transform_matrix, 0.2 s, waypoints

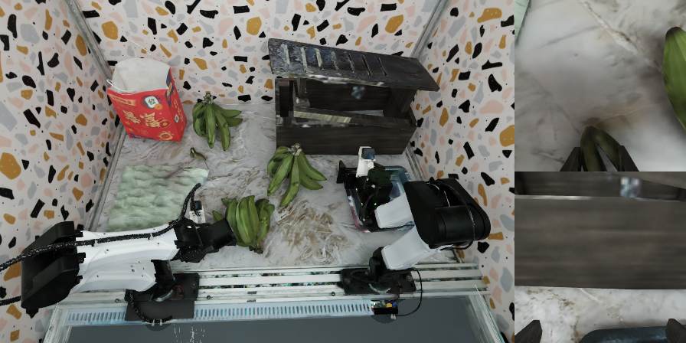R 352 -298 99, 96 -4 -27, -3 -100 4, 93. L 133 203 34, 48 9 -88, 13 -99 -3, 27. Camera -179 46 851, 56 -2 -83, -3 -100 0
right matrix: 0.268 -0.035 0.963 0.352 0.030 -0.999 -0.045 -0.298 0.963 0.041 -0.267 0.099; gripper: 0.093
left matrix: 0.870 0.128 0.476 0.133 0.097 -0.991 0.089 0.203 0.483 -0.032 -0.875 0.034; gripper: 0.027

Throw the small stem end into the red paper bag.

left matrix: 0.857 0.031 0.515 0.172 0.018 -0.999 0.030 0.200 0.516 -0.017 -0.857 0.095; gripper: 0.022
